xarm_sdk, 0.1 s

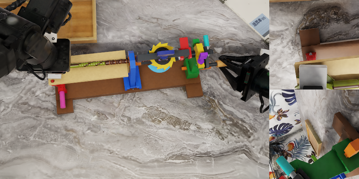R 355 -232 99, 62 70 -35, -48 -1 -88, 17. L 329 158 137, 27 -2 -96, 0 -100 2, 21. Camera -4 -6 834, 36 -2 -93, 1 -100 3
right.set_servo_cartesian([354.8, -232.0, 99.0, -111.8, 19.2, -48.8])
right.set_gripper_position(150)
left.set_servo_cartesian([328.7, 157.7, 136.8, 178.9, -15.8, 0.6])
left.set_gripper_position(192)

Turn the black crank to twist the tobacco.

right.set_servo_cartesian([339.6, -230.8, 84.9, -112.5, 20.8, -48.9])
right.set_gripper_position(128)
left.set_servo_cartesian([323.8, 160.2, 120.7, 180.0, -13.7, 0.3])
left.set_gripper_position(0)
